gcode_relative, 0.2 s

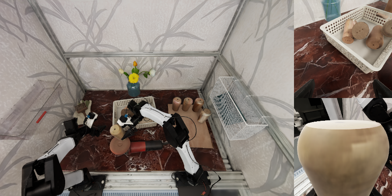R 212 107 198, -64 73 -24, 76 65 -6, 58. L 329 274 127, 69 -55 -48, -62 -79 1, 95. Camera -91 -45 878, 64 -1 -76, -4 -100 -1

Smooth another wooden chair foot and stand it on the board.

T1 G91 G1 X-1.6 Y-0.2 Z28.5 A1.2 B1.7 C-0.1 S18.5
T2 G91 G1 X0.0 Y0.0 Z0.0 A0.0 B0.0 C0.0 S94.8
